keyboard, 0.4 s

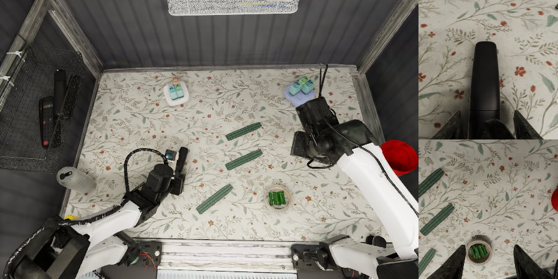R 245 677 279, 11 94 32, 96 -1 -29, 55. L -174 846 272, 20 71 67, 96 0 -29, 57. Camera 868, -6 90 43, 100 6 0

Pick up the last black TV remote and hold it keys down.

L> d1 f5 w2 x13
